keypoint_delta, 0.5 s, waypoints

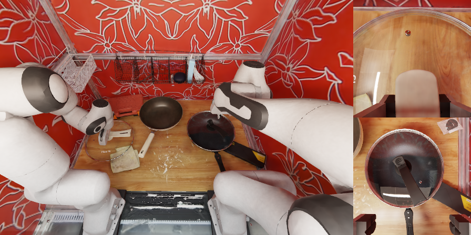R 258 558 448, -1 100 -1, 100 1 -1, 78. L -430 788 486, -22 97 -3, -6 2 100, 39. Camera 876, 0 78 62, 100 0 0

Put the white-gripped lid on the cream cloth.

L497526510502498464498501543
